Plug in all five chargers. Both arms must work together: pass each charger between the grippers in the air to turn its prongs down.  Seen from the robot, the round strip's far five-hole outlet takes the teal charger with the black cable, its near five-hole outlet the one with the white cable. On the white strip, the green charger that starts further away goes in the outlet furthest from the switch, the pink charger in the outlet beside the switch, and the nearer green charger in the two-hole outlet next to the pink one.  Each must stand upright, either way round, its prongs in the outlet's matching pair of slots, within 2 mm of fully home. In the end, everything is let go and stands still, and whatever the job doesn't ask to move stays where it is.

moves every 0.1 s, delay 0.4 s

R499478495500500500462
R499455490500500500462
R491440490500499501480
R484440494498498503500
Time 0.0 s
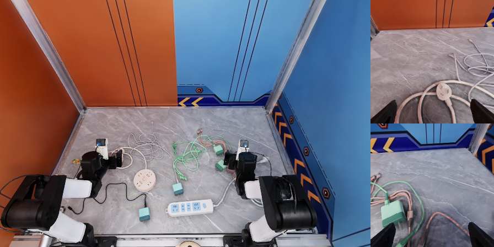C549 R566704378511543590599498489095 L414702380501540592600501498094

R470472498490496505500
R463500498484496506500
R461513499483496507500
R461511499485498507500
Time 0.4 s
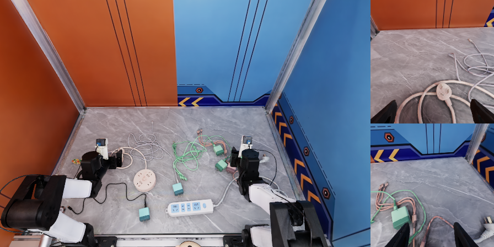C549 R563686376508537592600499491057 L414702380501540592600501498094

R462504501489499507500
R460499502491499507500
R474496502494501505500
R474496500494502504500
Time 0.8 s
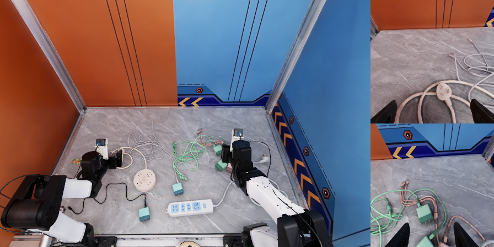C549 R550688376498552585600504500057 L414702380501540592600501498094

R470496498494501504500
R460496497493500504500
R472495499495501503500
R474495497494502503500
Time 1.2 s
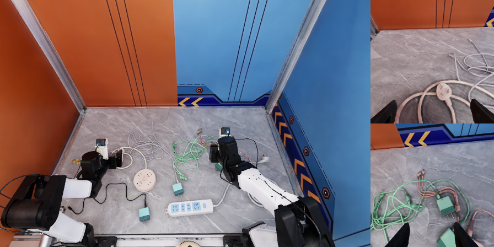C549 R536689375490560579599509505057 L414702380501540592600501498094

R472496494494502502500
R462497492493500502500
R472496494495501502500
R475497492495502501500
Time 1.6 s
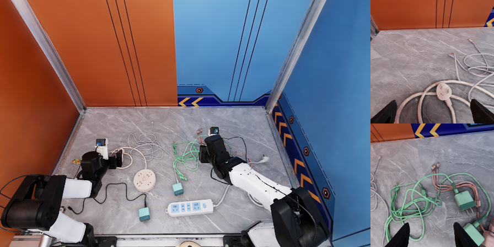C549 R525690373486566574599513508057 L414702380501540592600501498094

R474497489494502500500
R464497486494500500500
R473496490496501500500
R477497488496502499500
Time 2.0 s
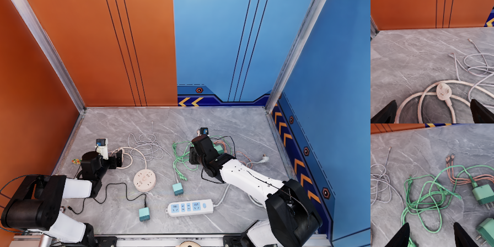C549 R516691370482570569598515510057 L414702380501540592600501498094

R477497485495503498500
R468497481494501498500
R476496486496502499500
R480498484496502498500
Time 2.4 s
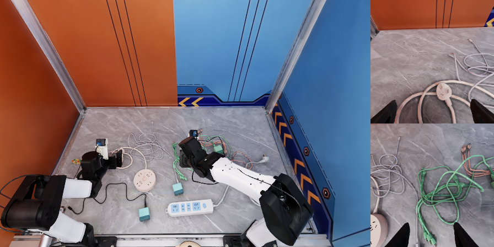C549 R505692365479575563598516513057 L414702380501540592600501498094

R480499481496503496500
R472498476496501496500
R479497482498502497500
R484497481498502496500
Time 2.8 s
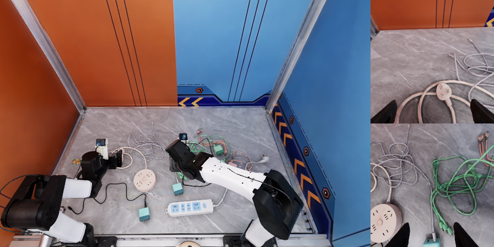C549 R495692359478579558597516515057 L414702380501540592600501498094

R484498479498503495500
R478498474497502495500
R483498479498502496500
R487498478499502495500
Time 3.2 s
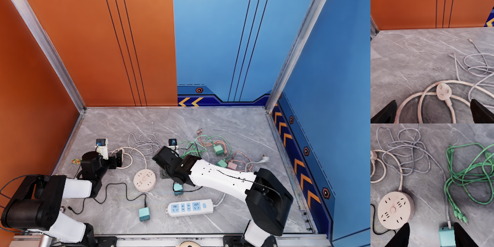C549 R485693350478582553597515518057 L414702380501540592600501498094

R488499476499503494500
R482498471500502494500
R487498477500501495500
R491498477501502494500
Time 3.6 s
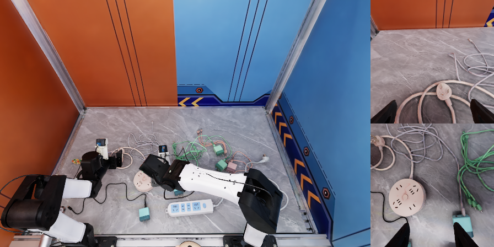C549 R478694342478585549597514520057 L414702380501540592600501498094

R492498475501502494500
R488498469501502493500
R491498475501501494500
R495498475502502494500
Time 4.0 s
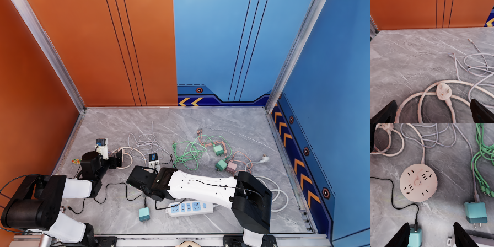C549 R471694332479586546597511523057 L414702380501540592600501498094

R497498474503502493500
R494498469503502493500
R496498474503501494500
R499502475504502493500
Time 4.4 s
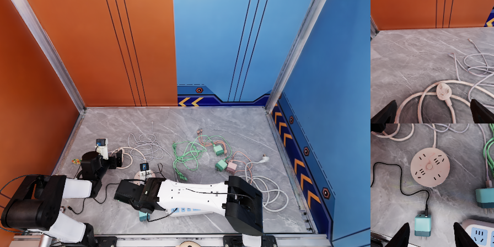C549 R465695322481588543596509526057 L414702380501540592600501498094

R502504477505502493500
R500505476505502493500
R502503483505501494500
R504507494505502496500
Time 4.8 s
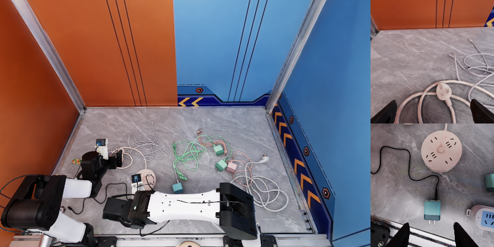C549 R462695310482589542596506528057 L414702380501540592600501498094

R506510503505503497500
R506514506505503497500
R507518506505503496500
R508519506505503495500
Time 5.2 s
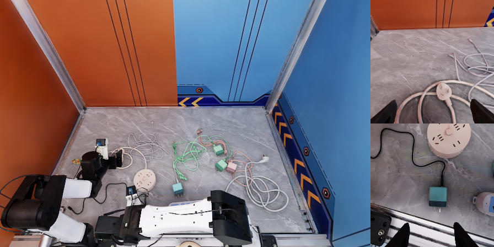C549 R460698302484589542595502530057 L414702380501540592600501498094

R507516505505502496500
R507513505505502496500
R507512504505502496500
R507513504505502496500
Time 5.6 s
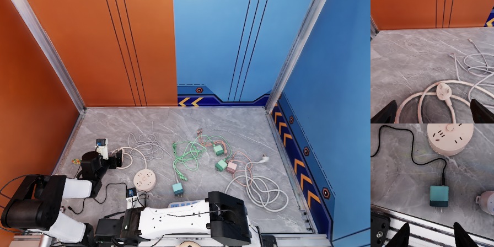C549 R460702302485589543596503529057 L414702380501540592600501498094

R508513504505502496500
R509510504505501496500
R508506504505501496500
R508504504505501496500
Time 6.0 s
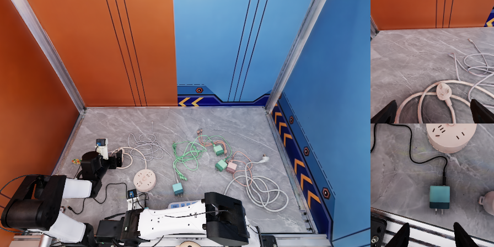C549 R459704302485589543596503528057 L414702380501540592600501498094

R508503504505501496500
R508503504505501496500
R508504503504501496500
R508504503503501496500
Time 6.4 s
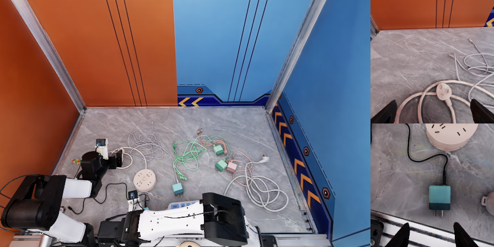C549 R459706302485589543596503528057 L414702380501540592600501498094

R506503502502501497500
R504501501
R502500500
hold
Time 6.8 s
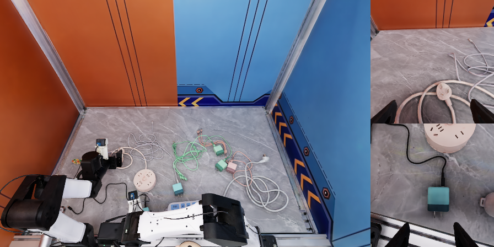C549 R460707303487588546596500528057 L414702380501540592600501498094

hold
hold
hold
R500508504
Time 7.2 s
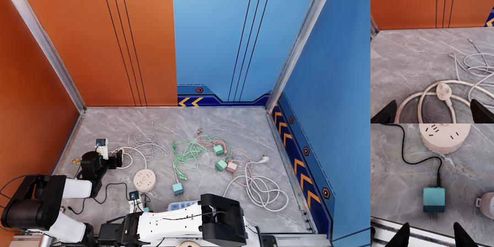C549 R461707303488587547596498527057 L414702380501540592600501498094

R500517509499501500500
R499520510
R495518510
R493516511
R491514510
R492511509
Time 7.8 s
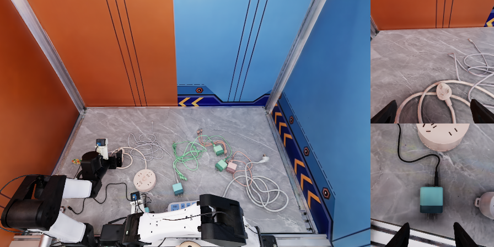C549 R463712304491588547596496526057 L414702380501540592600501498094

R493510508
R494509507
R494509507
R494510507
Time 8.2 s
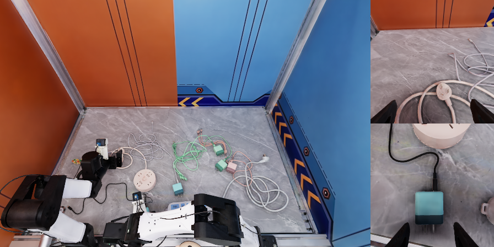C549 R462716306491588547597496526057 L414702380501540592600501498094

R494509507
R495509508
R495507507
R495505505
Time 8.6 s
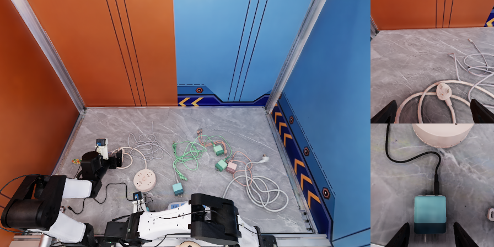C549 R462719307490587548597497526057 L414702380501540592600501498094

R495503504
R496501503
R496501503
R497501503
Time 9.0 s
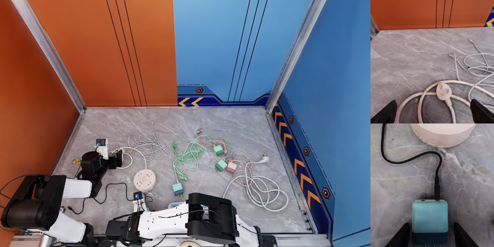C549 R462721308490587548597497526057 L414702380501540592600501498094

R497501502
R498501501
R499501499
R499501498
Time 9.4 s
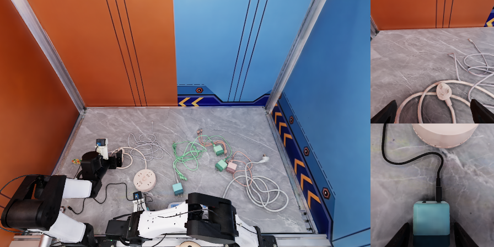C549 R461721309489587548597497526057 L414702380501540592600501498094

hold
hold
hold
hold
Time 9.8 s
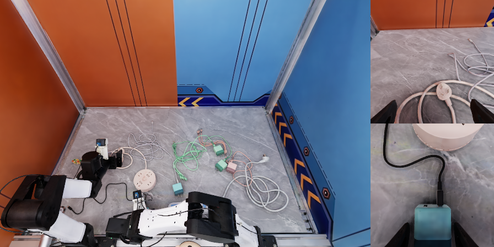C549 R460721309489588547596498527057 L414702380501540592600501498094

R500500500501501500471 L500485500500500500460
R500500500501501500471 L500470500500500500460
R500500500501501500484 L500454501501500500462
R500500500501500500489 L500456504502500500483
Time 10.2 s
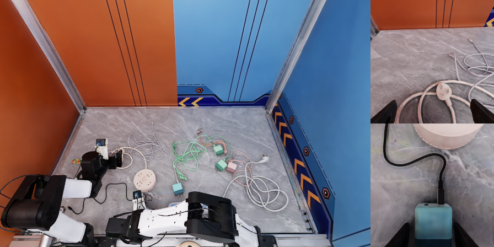C549 R460721309489588546596498527057 L414702380501540592600501498094

R500500500501500500489 L505463499501504503491
R500500500501501500489 L509473491499507506500
L516478485501512512500
L523477483505517516500
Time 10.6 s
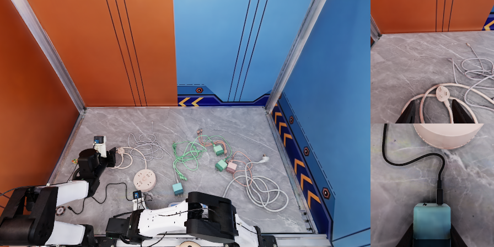C549 R461721309489588546596498527039 L414691380501537593600501498039

R501485502 L527482482506521518500
R501470502 L527490479505522519500
R500467501 L521498482503517515500
R498454503501497504490 L522498483503517514500
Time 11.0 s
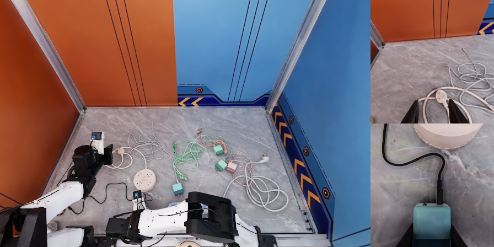C549 R461721309489588547596498526039 L416684377505536593599509492038

R499444506501494507490 L523497482504518515500
R499443507501493507490 L521495483504516513500
R502441512502488510490 L522494482505518514500
R507445516502483510490 L524495480505519515500
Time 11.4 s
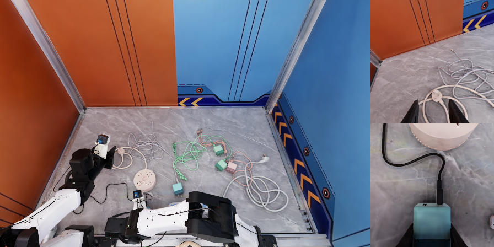C549 R462719309492588547596495526039 L422682372514534593594525477038

R508456513502484509490 L521497483504516513500
R504463514502480512490 L523497480504518515500
R500471513502477514490 L525497478504520516500
R502477515502473516490 L528496475505522518500
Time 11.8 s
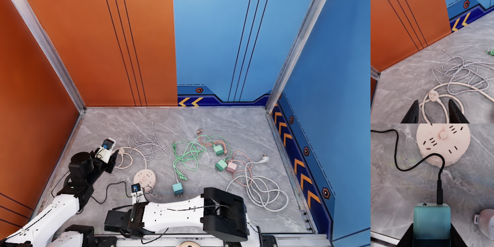C549 R464705312484587547594500533039 L427679367523532592586538465038

R498475518503471518490 L529495473506523519500
R493471517504470522490 L529496473506524520500
R489469516505468523490 L528495473506524520500
R488468515505467524490 L529493474506524520500
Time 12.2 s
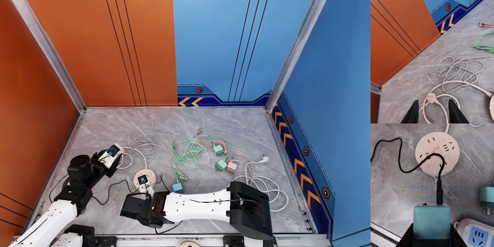C549 R471701318473586544588504548039 L433677362533532589572552454038

R487466515506467524490 L529489474507524520500
R488465513507466525490 L529484475509524519500
R489464512508465525490 L527484475509523519500
R490463511509465526490 L526485474508523519500
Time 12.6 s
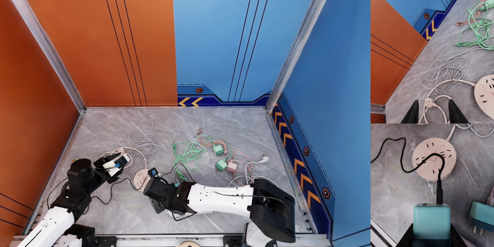C549 R476702325455582535575513565039 L441678354545536582550566443038

R491462510509464526490 L526486474508523519500
R492461509510464526490 L525486474508522519500
R493463508510463526490 L524487474508522519500
R495468507510463524490 L522487474509521519500
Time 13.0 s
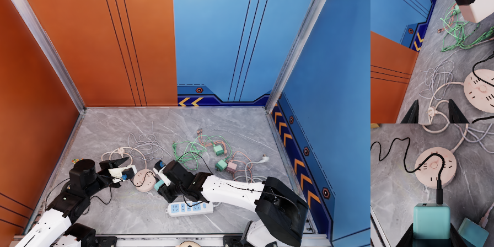C549 R480701333439576522557523579039 L450676347556540573522577440038

R496468507510463524490 L520488476509520519500
R496462510511464526490 L519490477508519520500
R498459509511464526490 L518491477508519520500
R501463507510464525490 L518490478508519520500
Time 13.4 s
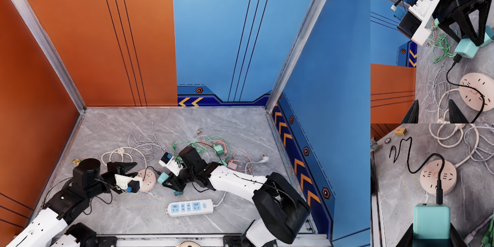C549 R484699340423564504529529591039 L459672337565547560491583446038

R505466505508464524490 L517490478508518520500
R503470496506472521490 L518494483508517518500
R501472488503481517490 L518499488507515516500
R499474481501488514490 L518509503505509512500
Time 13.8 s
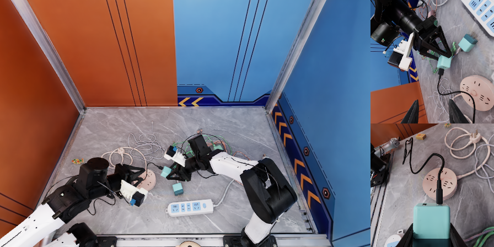C549 R485696347416554488504527596039 L466670331567554550467583455038

R497474485501491512490 L518513514504505507500
R496475490501493512490 L517511519504502502500
R495475492501495511490 L517505520505502498500
R495476495501496510490 L516501517505501496500
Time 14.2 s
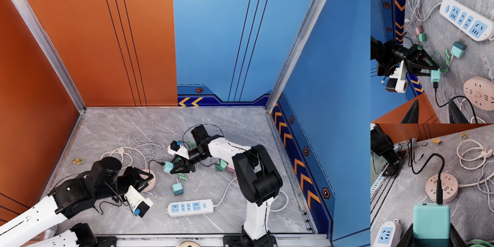C549 R487695349416547475484523596039 L473672326565564542446577466038

R495479497501497508490 L513503515503501497500
R496482498501498507490 L511504512502501498500
R497486499501499505490 L508503510502501497500
R499492499 L507502508502501497500
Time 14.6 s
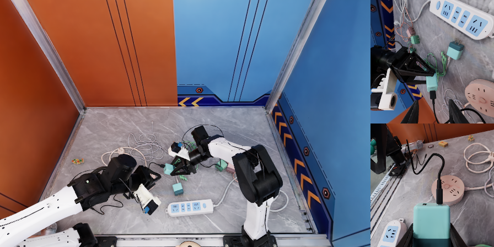C549 R487693347415543471480523595039 L478677332562567541441574468038

L507502506501501497500
R500502501 L507503505
R500503501 L507503506
R500503501 L505502504
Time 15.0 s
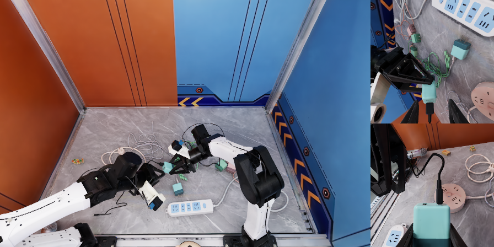C549 R486688346413538470476520595039 L480680335562566542441575469038

R500503501 L504501502
R500503500 L503499500
R501503500 L502499499
R501503500 L502500499
